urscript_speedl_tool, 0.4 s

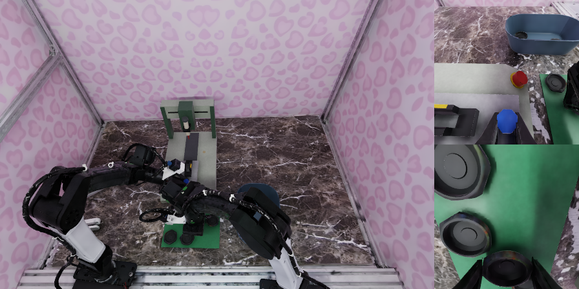R -106 867 315, -2 100 2, 6 -2 100, 51. L -149 802 457, 88 48 0, 1 0 -100, 19. Camera 898, -3 78 62, 100 3 0

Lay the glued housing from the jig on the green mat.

speedl(in_tool([-0.001, -0.001, 0.009, -0.01, -0.01, 0.01]), a=5) # right
rq_move(152) # right
speedl(in_tool([0.000, 0.000, 0.000, 0.00, 0.00, 0.00]), a=5) # left
rq_move(217) # left
